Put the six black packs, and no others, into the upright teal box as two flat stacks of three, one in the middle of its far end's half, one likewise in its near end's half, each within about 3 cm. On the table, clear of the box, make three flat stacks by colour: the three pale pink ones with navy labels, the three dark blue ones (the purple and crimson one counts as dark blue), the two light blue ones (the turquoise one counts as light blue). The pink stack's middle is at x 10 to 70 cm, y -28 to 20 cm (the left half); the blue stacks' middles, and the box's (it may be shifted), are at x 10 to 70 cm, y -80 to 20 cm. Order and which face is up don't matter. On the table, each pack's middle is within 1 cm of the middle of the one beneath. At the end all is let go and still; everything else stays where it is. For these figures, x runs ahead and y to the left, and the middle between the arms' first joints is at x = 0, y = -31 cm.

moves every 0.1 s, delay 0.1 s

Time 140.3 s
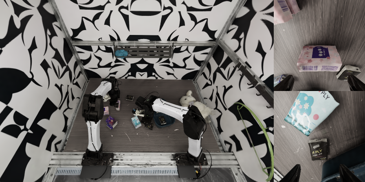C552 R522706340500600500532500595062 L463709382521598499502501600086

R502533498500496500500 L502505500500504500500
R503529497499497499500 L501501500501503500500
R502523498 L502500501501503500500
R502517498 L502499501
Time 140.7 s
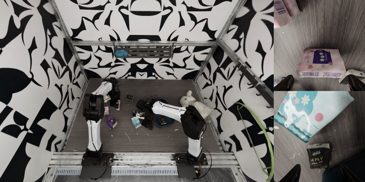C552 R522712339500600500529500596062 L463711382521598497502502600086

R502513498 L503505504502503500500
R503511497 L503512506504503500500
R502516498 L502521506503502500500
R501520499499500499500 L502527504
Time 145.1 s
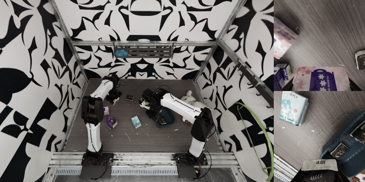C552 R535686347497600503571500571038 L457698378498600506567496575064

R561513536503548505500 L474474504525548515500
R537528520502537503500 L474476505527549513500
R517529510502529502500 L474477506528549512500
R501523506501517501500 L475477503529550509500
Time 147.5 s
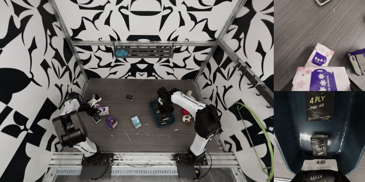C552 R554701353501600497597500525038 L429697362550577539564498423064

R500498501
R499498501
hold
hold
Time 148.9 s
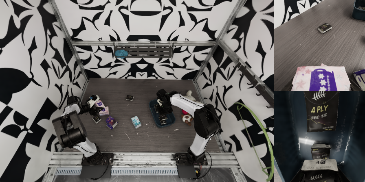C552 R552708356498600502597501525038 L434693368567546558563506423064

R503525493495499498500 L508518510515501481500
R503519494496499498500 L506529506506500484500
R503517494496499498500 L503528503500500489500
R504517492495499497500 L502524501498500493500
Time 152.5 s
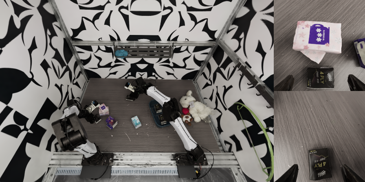C552 R486710405437575521535502594071 L424707355542580542571500429086

R496491504502499503500 L499501494496499502500
R497492504502499503500 L499501494496499502500
R498493503 L499501495497500502500
R499497502 L500500496
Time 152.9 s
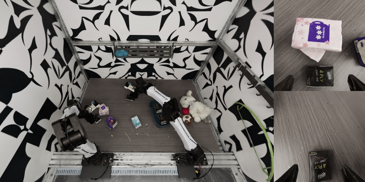C552 R485709406435573522534502594071 L424708354541582540571498430086

L500498498
L500497500
L500497501
L499497502
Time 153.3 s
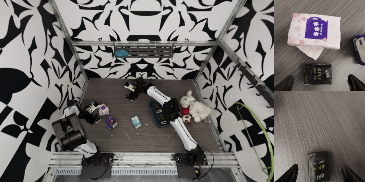C552 R485709406434572522534502594071 L424708353541583538571497430086

L499497502
L499497502
L499498502
L499498502
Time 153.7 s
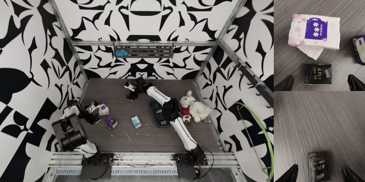C552 R485709406434572522534502594071 L424708353540583538571498430086

L499499502
L499499502
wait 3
R503503499500499500500 L497505502
R505506498500497501500 L494510504502500500500
R506517497500494500500 L492520505503501501500
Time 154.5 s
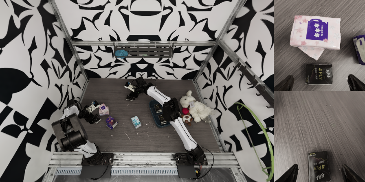C552 R485710406434572521533502594071 L423708354540583539571499429086

R507522499501493500500 L492530505
R500523503502494501500 L496537500
R495531503501496501500 L500539496499501498500
R493535500 L503533494498501497500
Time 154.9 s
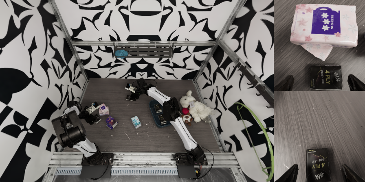C552 R486714406433572519528501596071 L421714355539583540570502428086

R493531500498498499500 L504527493498500497500
R495516501 L504518494498500497500
R496504502 L504513494498500497500
R499505497498500500495 L504510495498499497495
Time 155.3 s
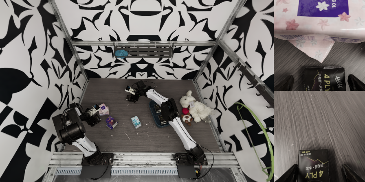C552 R485722407433572518527501596071 L421720355540583539569501428086

R500507496498500499495 L504509495498499497495
R500507496498500499490 L504509494498499497490
R500507496498500499490 L504509494497499497490
R500507496498500499490 L504509494497499497490
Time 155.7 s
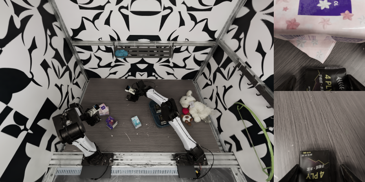C552 R485721407433572519527500596059 L422721354540583539569501427074

R500507496498500499490 L503505496498499497490
R500507496498500499490 L502502498500499498490
R500507496498500499490 L501500499500500499490
R500506497498500500490 L501500500500500499490
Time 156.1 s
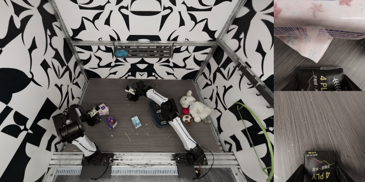C552 R485722407433572518527501596044 L422723353541583538569499428060

R500504497499500500490 L500500500500500500490
R500504498499500500490 L500499500500500500490
R501503497499500499490 L500500500500500500490
R502503497498500499495 L500500500500500500495
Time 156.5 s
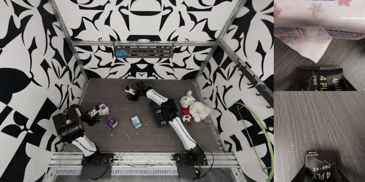C552 R485722407432571518527501596037 L422723353541583538569499428053

R502503497498500499495 L500500500500500500495
R504472498501500501495 L503480496500500500495
R506441499504500502505 L505460492499500500505
R517417498506508502500 L508437493500502500500
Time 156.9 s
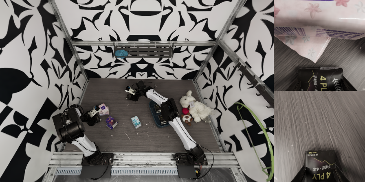C552 R485722406433572518527501596037 L423721352542583537569497428053

R525396502510516503500 L508421497501504501500
R539392494514524505500 L523423505503507502500
R547394491518529508500 L539431507503509503500
R557423476515531507500 L563455511503510502500
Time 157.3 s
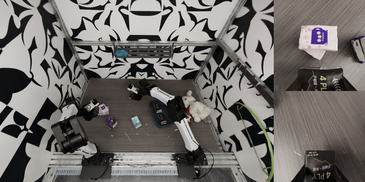C552 R498704395440576525541502591037 L427697356542582540565504424053

R560447472513533506500 L571472517504507502500
R562467466510533504500 L575486518503505502500
R563475463508534503500 L574492520502502501500
R561471463509533504500 L572504520498500502500
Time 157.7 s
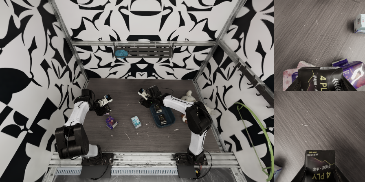C552 R517701378451578539562500578037 L452691358548581534553505415053

R560466465511534505500 L572514522495500502500
R561469464510534505500 L572514524496500502500
R563475459508534503500 L573505528499500502500
R562481459506532503500 L575492530504500502500
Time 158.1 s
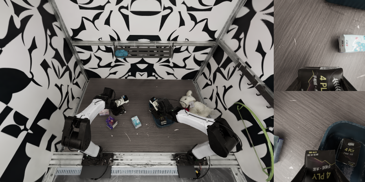C552 R540700356468579552584498555037 L481698360550584519544494410053

R560485457504531503500 L578487531506501501500
R546485470505526505500 L578489529505501501500
R532485480505521507500 L578493527504502501500
R518494494503515503500 L577494525504502501500
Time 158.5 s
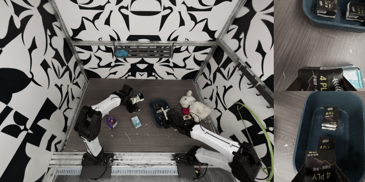C552 R553699342478579558593500537037 L505697365552584516537495407053

R511503502500510499500 L577495523503503502500
R506501507501507498500 L576496522504504501500
R504495509504505500500 L575499523505504500500
R502487510507505502500 L553508518504503500500
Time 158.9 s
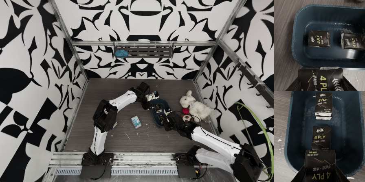C552 R557704338484582554595499530037 L535697372554583512528495404053

R501484511508504502500 L534517513504501501500
R500482512508504502500 L513513508503499502500
R500482512508503502500 L507503509504498501500
R499483511507503503500 L505493511506498500500
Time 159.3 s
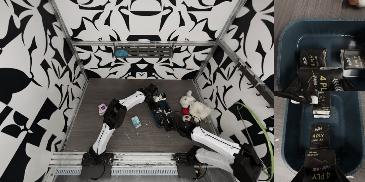C552 R558704338485582555596499528037 L543704371553584508525494403053

R498484510506502503500 L505490512506498499500
R497488508505501503500 L504491512506498500500
R497491507503501502500 L504492511506498500500
R498495504 L504494509505499500500
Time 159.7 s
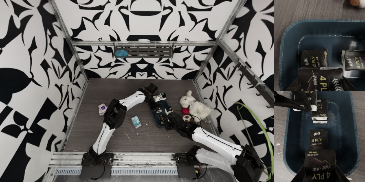C552 R557701340485579559596499527037 L543702373553584510526495403053

R499497502 L501499506503499500500
L501500504
L501500503
hold
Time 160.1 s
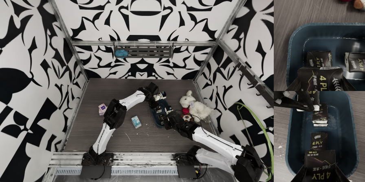C552 R557699341484578561596499527037 L544701375553584514527499404053

hold
hold
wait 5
L508502502
L516504504
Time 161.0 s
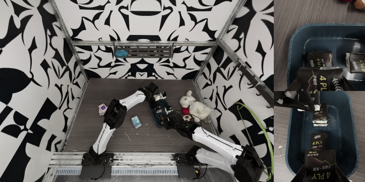C552 R557699341484578561596499526037 L544702375553583514527499404053

L522514506500500500500
L523525503500500500500
L513531498498500502500
L504529497498500502500
